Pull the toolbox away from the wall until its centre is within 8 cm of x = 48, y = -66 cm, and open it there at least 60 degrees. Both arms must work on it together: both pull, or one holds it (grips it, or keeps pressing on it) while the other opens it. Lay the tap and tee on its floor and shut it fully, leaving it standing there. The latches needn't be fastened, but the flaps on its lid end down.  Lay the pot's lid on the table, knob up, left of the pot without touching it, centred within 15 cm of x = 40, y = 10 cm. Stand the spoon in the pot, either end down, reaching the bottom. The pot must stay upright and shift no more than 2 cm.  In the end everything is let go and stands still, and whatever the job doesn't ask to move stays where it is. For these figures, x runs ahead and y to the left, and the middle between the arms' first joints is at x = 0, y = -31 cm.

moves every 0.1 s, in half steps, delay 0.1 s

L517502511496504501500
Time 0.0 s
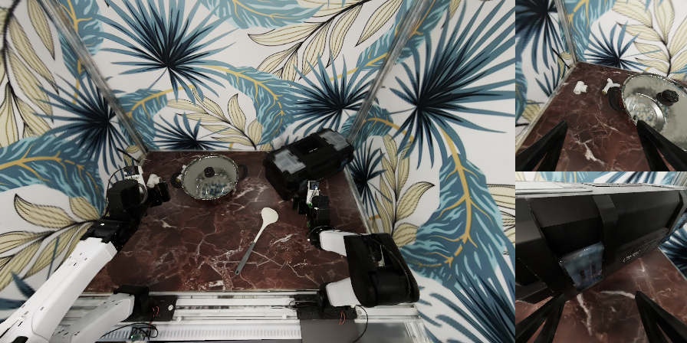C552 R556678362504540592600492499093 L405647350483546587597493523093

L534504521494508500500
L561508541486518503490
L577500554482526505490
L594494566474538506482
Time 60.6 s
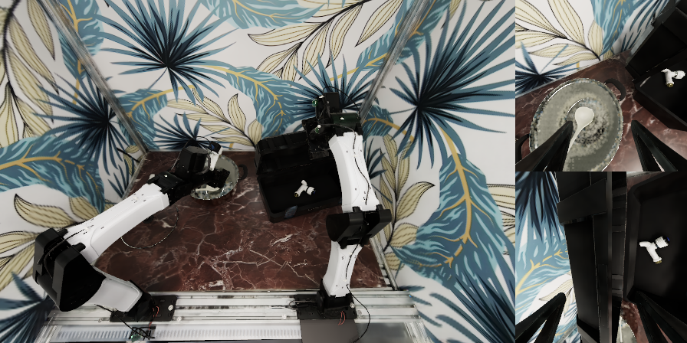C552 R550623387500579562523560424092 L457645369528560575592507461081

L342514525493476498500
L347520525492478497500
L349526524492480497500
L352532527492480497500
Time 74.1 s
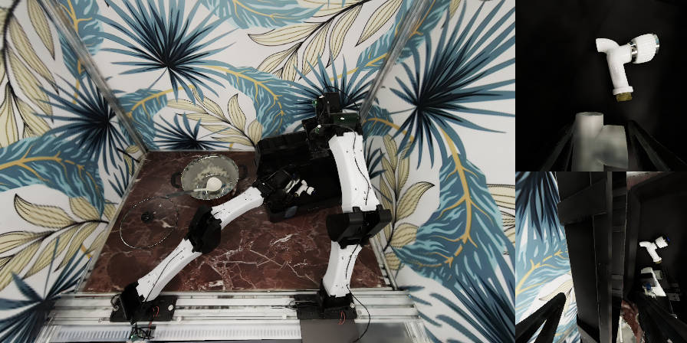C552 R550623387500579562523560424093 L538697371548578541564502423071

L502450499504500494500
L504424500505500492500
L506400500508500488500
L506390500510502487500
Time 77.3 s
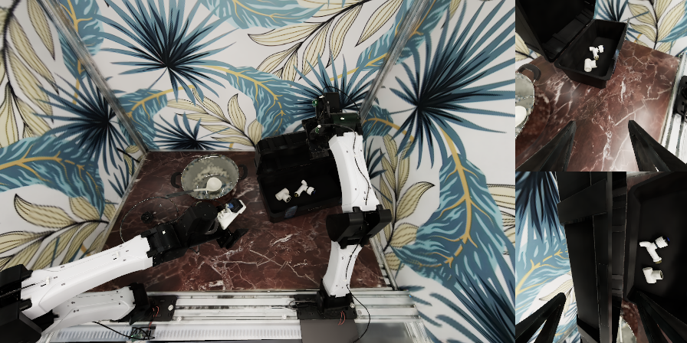C552 R550623387500579562523560424093 L488654318566558548558500419071

L503502501
L503502501
hold
hold
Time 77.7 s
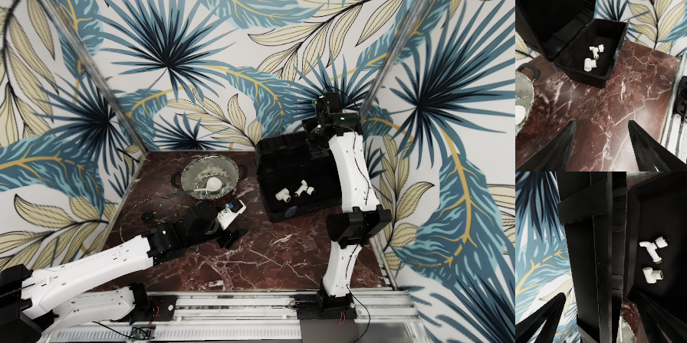C552 R550623387500579562523560424093 L488654318566559547558500419071

hold
L503496501
hold
hold
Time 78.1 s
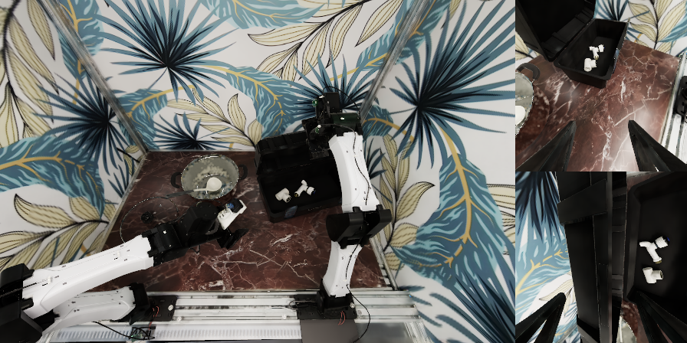C552 R550623387500579562523560424093 L488654318566558547558500419071

hold
R500510517
R498520533503500501500
R495530547
R492546561503500501500
R491558566
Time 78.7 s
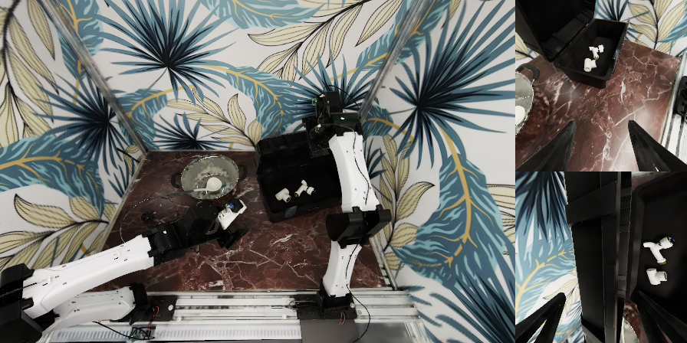C552 R550623390499577564523563425093 L488654318566558548558500419071

R492558563
R497548537
R504534516
R507528497498500501500
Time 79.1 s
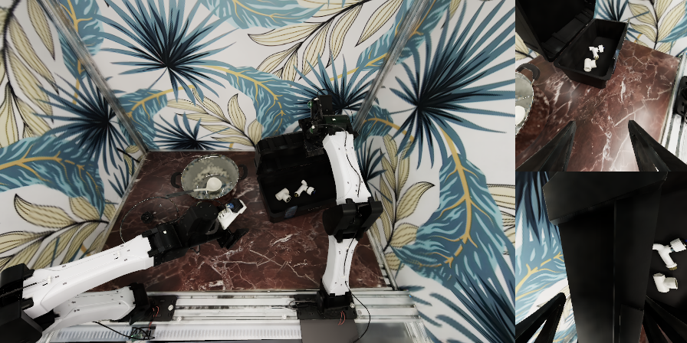C552 R549631396500578563523561424093 L488654318566558548558500419071

R509510486500500500500
R513506473497500499500
R516510464493500498500
R518512448488500496500
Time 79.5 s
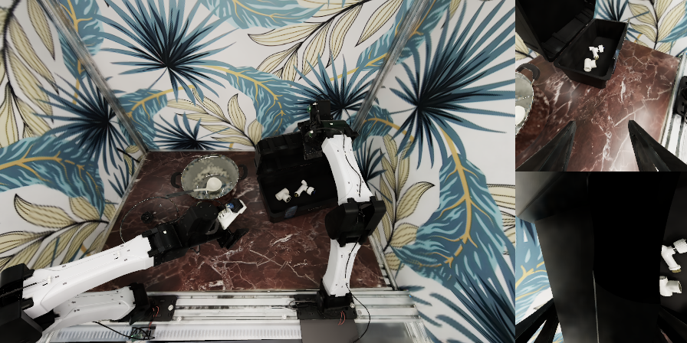C552 R549632396499576565522564426093 L488654318566558548558500419071

R521514438483500496500
R522518429481500495500
R522520423479498495500
R525524415478498493500
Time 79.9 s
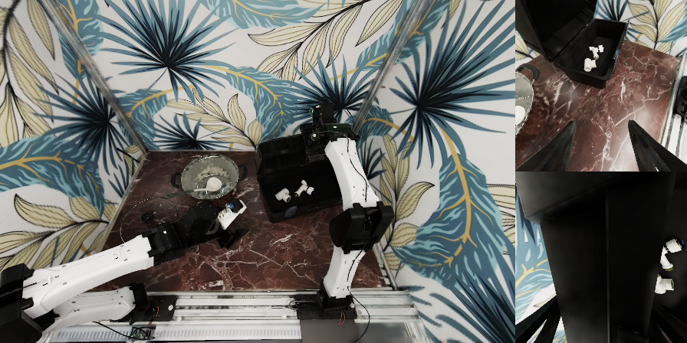C552 R551632390499576564522563426093 L488654318566558548558500419071

R525528411478498493500
R527532404481498495500
R528534401481498496500
R529542399486498497500
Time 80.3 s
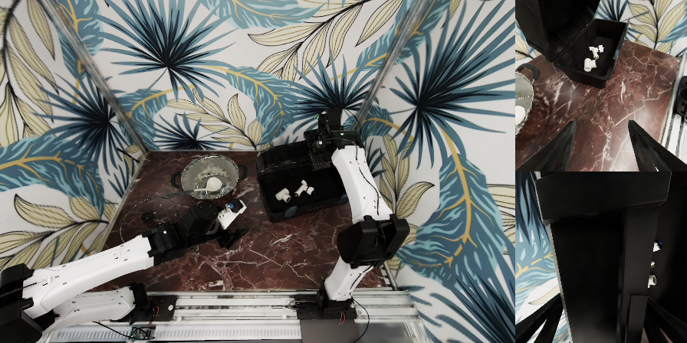C552 R554632381500578563523561424093 L488654318566558548558500419071

R530548400491498499500
R530558405494498500500
R527562410498498501500
R524570424501498502500
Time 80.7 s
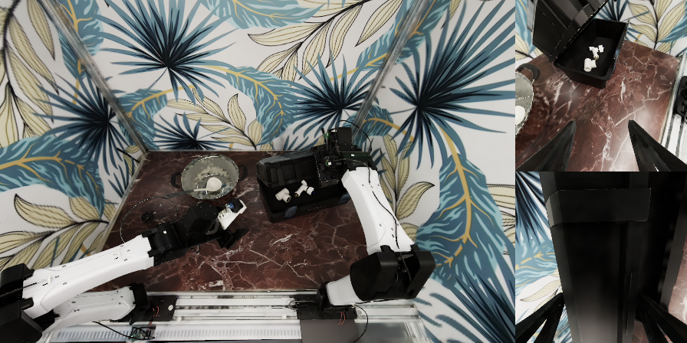C552 R559638364500578562523561424093 L488654318566558548558500419071

R521574434503498503500
R517576449505498502500
R512578459505498502500
R510574470505496502500
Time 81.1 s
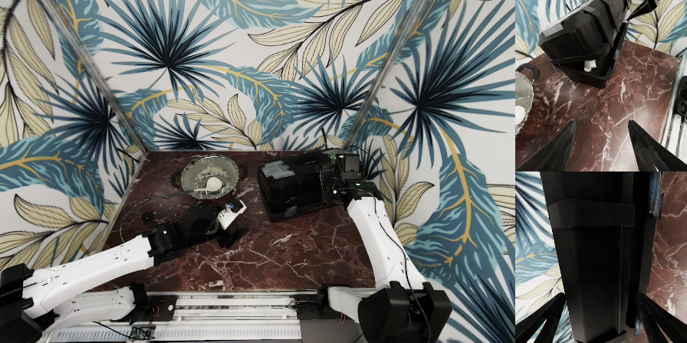C552 R562648353500575566521565427093 L488654318566558548558500419071

R508572477
R504566483501496502500
R502560489
R500554489501496502500
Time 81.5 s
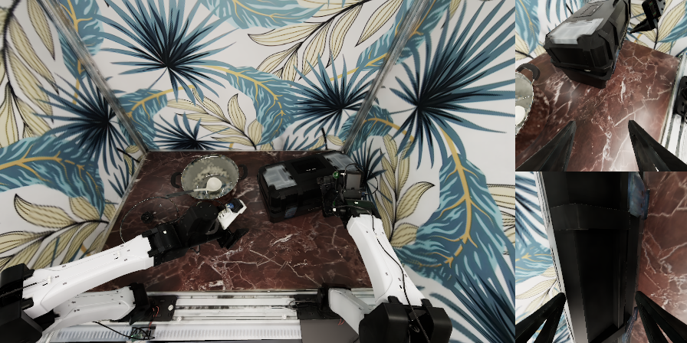C552 R564657349499573568520567428093 L488654318566558548558500419071

R499548492
R498536494
R496524500
R496514501
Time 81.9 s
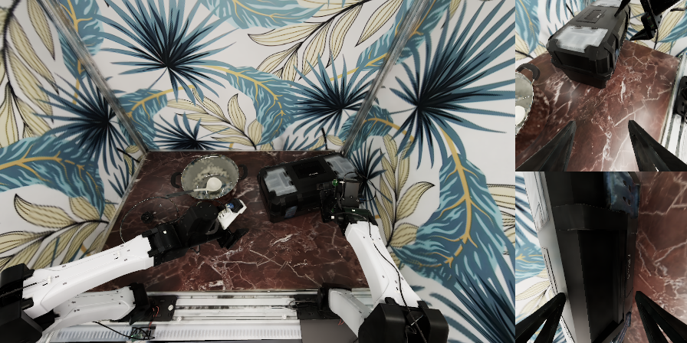C552 R564661348499573569520567429093 L488654318566558548558500419071

R496512501
R496514501
R496512500
R496512500
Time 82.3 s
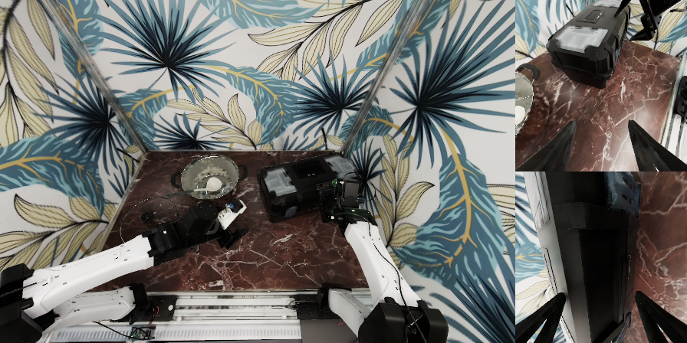C552 R564661348498572569521568430093 L488654318566558548558500419071

R497512499
R499510498
R499510498
R499510498
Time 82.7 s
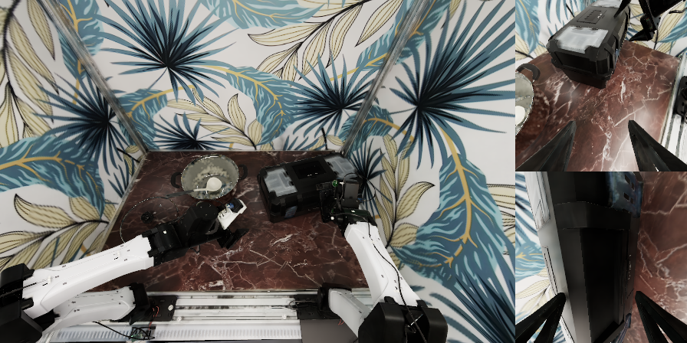C552 R564662348498572569521568430093 L488654318566558548558500419071

R499508498
R499506498
hold
hold
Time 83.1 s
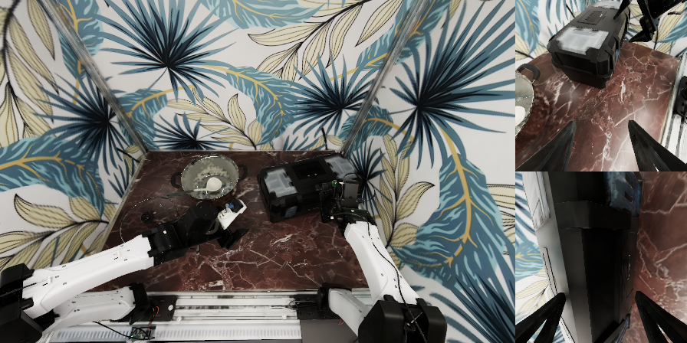C552 R564662348498572569521568429093 L488654318566558548558500419071

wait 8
R501486480
R501470465
R501454448
R501438442
R502424445506500500500
R503416452510498498500
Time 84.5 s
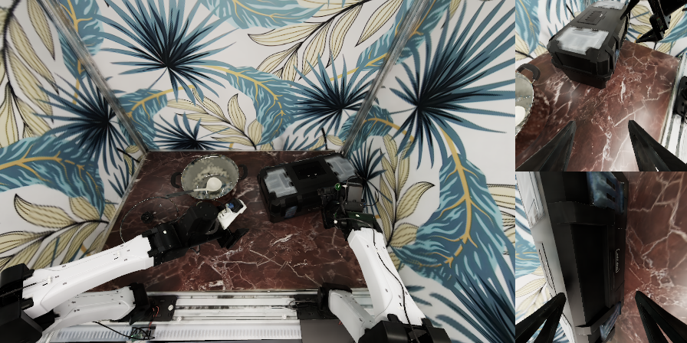C552 R564659340497575566520565426093 L488654318566558548558500419071

R502434467510498498500
R502454482507498497500
R500468496507498497500
R501470502510500498500
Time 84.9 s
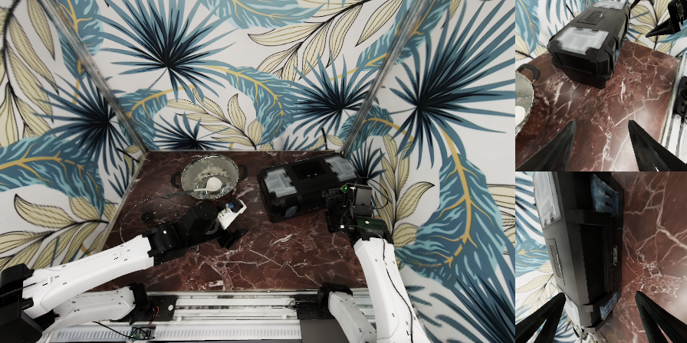C552 R564655335497576565520564426093 L488654318566558548558500419071

R502466506512500498500
R503464507512500498500
R503464507512500498500
R502472506510500498500
